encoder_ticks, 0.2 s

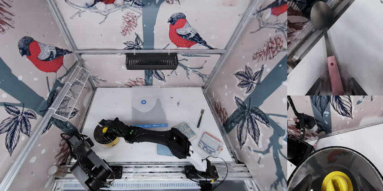R joints 71 134 108 -1 1 -1, 224 322 151, 30 84 -44, 94 -34 0, 66. L joints 51 67 19 -10 6 9, 172 485 17, 40 34 -85, 65 -76 0, 45. Camera -98 64 897, 64 0 -77, -1 -100 0
2856,3568,3281,2035,2059,2041,66,2626,2812,2264,1932,2115,2147,45

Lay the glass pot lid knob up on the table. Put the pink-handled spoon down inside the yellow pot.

2855,3570,3282,2039,2062,2045,66,2628,2812,2260,1929,2122,2152,46
